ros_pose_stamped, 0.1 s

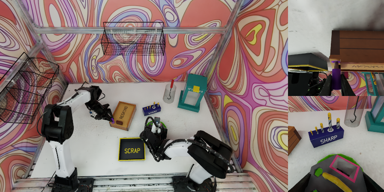R 293 -134 78, 90 -12 -43, -13 -99 0, 79. L 345 141 89, -19 -56 -81, 95 -30 -2, 13. Camera -124 -49 874, 64 -2 -77, -3 -100 0
right_pose: {position: {x: 0.2927, y: -0.1340, z: 0.0777}, orientation: {x: 0.842, y: -0.057, z: 0.535, w: 0.037}}
right_gripper: {position: 0.0795}
left_pose: {position: {x: 0.3446, y: 0.1411, z: 0.0885}, orientation: {x: 0.765, y: 0.564, z: -0.256, w: 0.178}}
left_gripper: {position: 0.0132}

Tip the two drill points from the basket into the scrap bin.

right_pose: {position: {x: 0.2928, y: -0.1340, z: 0.0778}, orientation: {x: 0.842, y: -0.057, z: 0.535, w: 0.037}}
right_gripper: {position: 0.0385}
left_pose: {position: {x: 0.3455, y: 0.1414, z: 0.0775}, orientation: {x: 0.766, y: 0.564, z: -0.252, w: 0.177}}
left_gripper: {position: 0.0000}
